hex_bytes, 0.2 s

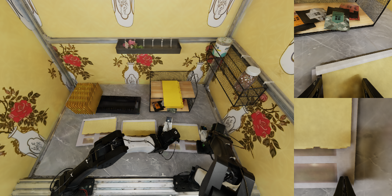R 316 779 249, 2 99 17, 100 0 -8, 0. L 142 776 386, 34 52 78, 94 -12 -33, 63. Camera 799, 0 77 64, 100 1 0

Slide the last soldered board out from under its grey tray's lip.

7FE800808800800800FFF7F184A7F5800800800449
